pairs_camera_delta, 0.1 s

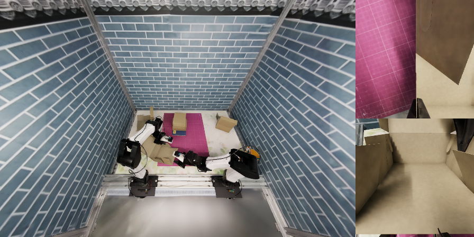R -23 315 782, -85 7 53, 31 -74 60, 41. L -114 210 840, 35 69 63, -32 72 -61, 2. Camera 884, 1 -64 -76

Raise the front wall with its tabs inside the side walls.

R: position x=-32 y=-28 z=-17 rotation rx=-0.7 ry=+0.5 rz=+0.7 grip=-1 | L: position x=+0 y=+0 z=+0 rotation rx=-0.1 ry=+0.0 rz=+0.1 grip=-1
